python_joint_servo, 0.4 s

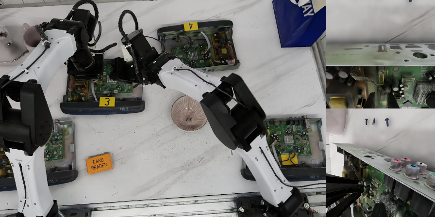R joints 39 141 106 -12 -28 49, 429 137 33, 17 74 -65, 9 -67 -73, 0. L joints -14 132 107 -65 0 -11, 429 201 33, -1 0 -100, -4 -100 0, 16. Camera 39 -1 833, 32 -2 -95, -7 -100 0
right.servo_j([0.674, 2.464, 1.843, -0.208, -0.492, 0.847])
right.gripper.move(0.000)
left.servo_j([-0.244, 2.300, 1.865, -1.143, -0.007, -0.197])
left.gripper.move(0.016)

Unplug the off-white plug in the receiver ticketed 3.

right.servo_j([0.675, 2.488, 1.823, -0.236, -0.465, 0.851])
left.servo_j([-0.245, 2.298, 1.870, -1.149, -0.005, -0.200])
left.gripper.move(0.000)
